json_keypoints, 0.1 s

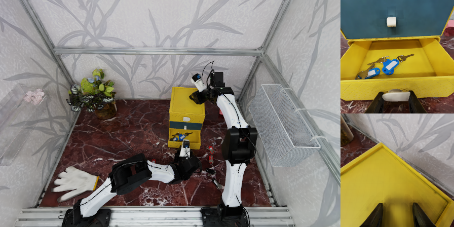R 562 -196 233, 59 50 -63, 65 -76 0, 44. L 335 -143 42, 95 -9 -31, -10 -100 -2, 36. Camera -108 -49 898, 63 -1 -78, 0 -100 1
{"right": {"points": [491.5, -256.5, 308.9, 540.9, -171.5, 232.9, 582.7, -220.6, 232.6]}, "left": {"points": [221.6, -132.5, 79.3, 332.4, -170.9, 41.4, 337.9, -114.7, 42.4]}}

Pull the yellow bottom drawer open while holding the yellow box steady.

{"right": {"points": [491.0, -256.9, 301.3, 538.1, -173.5, 221.8, 579.9, -224.4, 220.5]}, "left": {"points": [185.9, -128.2, 79.6, 298.0, -159.8, 42.4, 301.6, -112.6, 43.3]}}
